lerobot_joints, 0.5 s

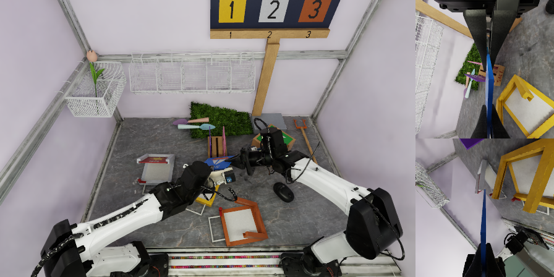R joints 28 86 62 -13 -44 95, 310 -18 220, 20 88 -43, -61 -24 -76, 3. L joints -57 67 50 -13 -22 48, 274 48 229, 77 -41 -49, -61 -23 -76, 3. Camera -117 64 877, 63 -1 -77, -1 -100 0
{"right_j1.pos": 28.2, "right_j2.pos": 85.8, "right_j3.pos": 61.5, "right_j4.pos": -12.7, "right_j5.pos": -44.2, "right_j6.pos": 94.6, "right_grip.pos": 3, "left_j1.pos": -57.5, "left_j2.pos": 66.8, "left_j3.pos": 49.6, "left_j4.pos": -13.1, "left_j5.pos": -22.2, "left_j6.pos": 48.4, "left_grip.pos": 3}

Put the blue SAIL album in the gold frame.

{"right_j1.pos": 28.1, "right_j2.pos": 85.6, "right_j3.pos": 61.1, "right_j4.pos": -12.3, "right_j5.pos": -44.4, "right_j6.pos": 94.9, "right_grip.pos": 48, "left_j1.pos": -57.4, "left_j2.pos": 66.6, "left_j3.pos": 49.2, "left_j4.pos": -13.1, "left_j5.pos": -22.1, "left_j6.pos": 48.9, "left_grip.pos": 0}
